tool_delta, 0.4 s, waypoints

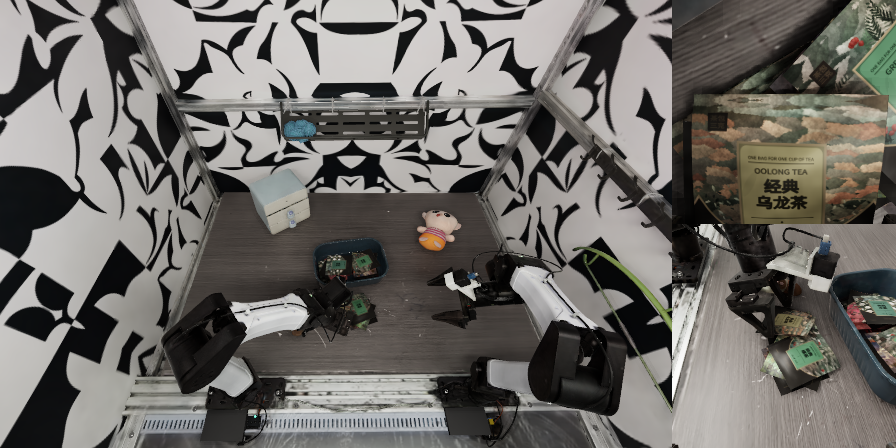R 257 698 310, -91 40 6, 7 0 100, 86. L -9 854 322, 22 94 27, 91 -10 -41, 86. Camera 883, 0 78 63, 100 0 0

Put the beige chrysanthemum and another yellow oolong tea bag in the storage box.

R500500500500500500501 L492498513501499498501
